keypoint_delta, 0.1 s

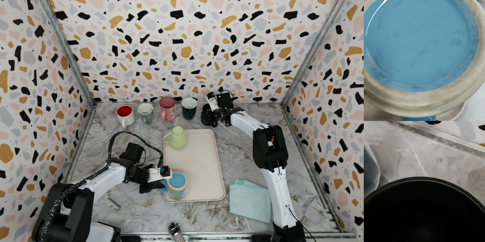R 161 821 735, -30 71 64, 91 1 42, 94. L -70 802 333, 70 71 3, 3 1 -100, 18. Camera 882, 1 77 64, 100 -1 0

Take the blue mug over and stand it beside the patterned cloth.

R508480483495499498503499501 L499463500500499518502500482
